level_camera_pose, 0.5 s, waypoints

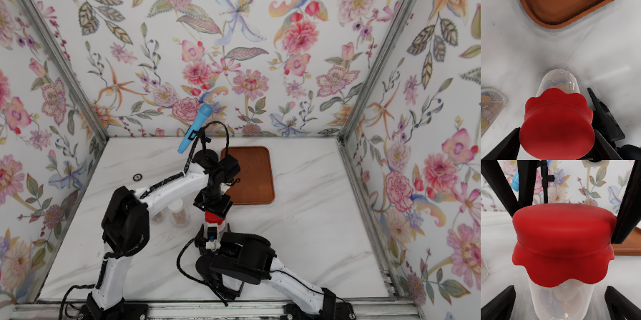R -85 861 409, -3 4 100, 100 -1 3, 87. L -85 790 429, -1 100 -1, 91 0 -41, 69. Camera 894, 0 76 64, 100 0 0
R479715352497504600600499503087 L479697357499600499591500459069

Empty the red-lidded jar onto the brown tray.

R478714355495503600600499505078 L479697357500600499591500459055
